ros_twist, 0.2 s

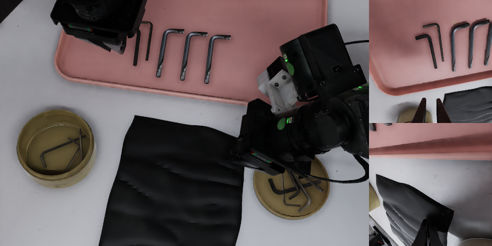R 291 -85 18, 10 58 -81, -16 -79 -59, 0. L 422 73 79, 2 -13 -99, -28 -95 12, 11. Camera 3 1 701, 44 -3 -90, -1 -100 3

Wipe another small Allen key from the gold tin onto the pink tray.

right_twist: {linear: {x: -0.003, y: 0.001, z: 0.000}, angular: {x: 0.00, y: 0.00, z: 0.00}}
right_gripper: {position: 0.000}
left_twist: {linear: {x: -0.262, y: 0.149, z: -0.003}, angular: {x: 0.29, y: 0.08, z: -1.35}}
left_gripper: {position: 0.016}
